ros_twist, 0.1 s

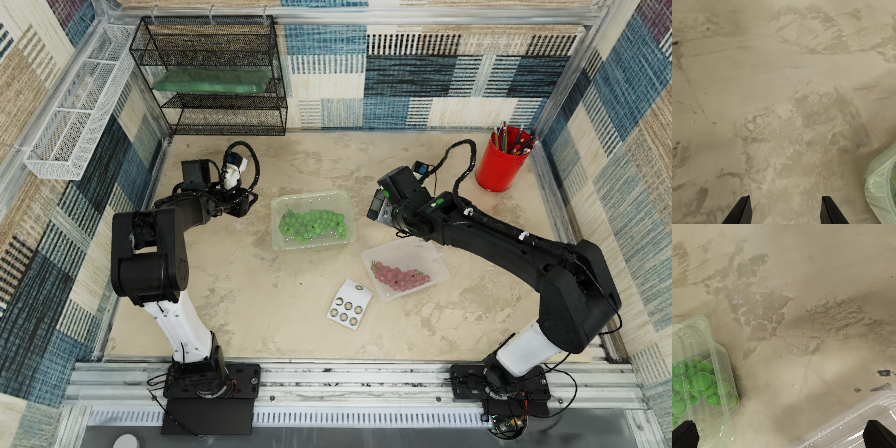R 340 -93 155, 62 10 -78, -21 -93 -29, 90. L 443 273 83, 63 -41 -66, -42 -89 16, 38. Camera -186 28 925, 54 2 -84, 1 -100 -1

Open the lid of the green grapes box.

right_twist: {linear: {x: -0.004, y: 0.124, z: 0.004}, angular: {x: 0.16, y: 0.37, z: -0.04}}
right_gripper: {position: 0.090}
left_twist: {linear: {x: 0.023, y: -0.019, z: -0.018}, angular: {x: -0.07, y: 0.18, z: -0.25}}
left_gripper: {position: 0.038}
